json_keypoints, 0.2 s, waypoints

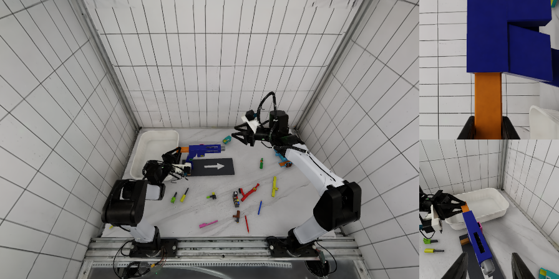R 401 -59 335, 37 89 -26, 92 -38 0, 42. L 401 216 190, 88 -47 2, 3 1 -100, 22. Camera -120 61 893, 65 0 -76, 0 -100 0
{"right": {"points": [356.4, -165.7, 366.8, 372.2, -46.9, 335.5, 429.1, -70.5, 335.4]}, "left": {"points": [295.4, 272.8, 187.2, 401.7, 216.1, 169.1, 400.4, 215.8, 211.0]}}

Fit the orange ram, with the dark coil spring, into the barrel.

{"right": {"points": [356.4, -165.7, 366.8, 372.0, -46.8, 335.5, 429.3, -70.6, 335.4]}, "left": {"points": [296.7, 259.1, 187.5, 403.3, 203.5, 180.3, 402.7, 203.4, 200.2]}}
